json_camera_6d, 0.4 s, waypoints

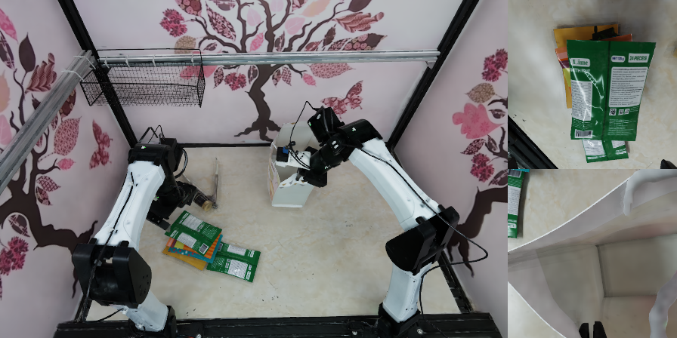R 133 28 789, -41 44 80, 16 -83 53, 4. L -219 131 771, 1 65 76, 47 -67 58, 93. Camera 884, 0 -64 -76
{"right": {"position": [0.133, 0.028, 0.789], "rotation": [-0.900, -0.346, -0.266, 0.161, -0.830, 0.535], "gripper": 0.004}, "left": {"position": [-0.219, 0.131, 0.771], "rotation": [-0.883, -0.351, 0.311, 0.469, -0.670, 0.576], "gripper": 0.093}}

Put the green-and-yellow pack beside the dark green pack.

{"right": {"position": [0.148, 0.058, 0.777], "rotation": [-0.925, -0.338, -0.173, 0.158, -0.757, 0.634], "gripper": 0.000}, "left": {"position": [-0.219, 0.131, 0.771], "rotation": [-0.878, -0.362, 0.314, 0.479, -0.668, 0.569], "gripper": 0.094}}
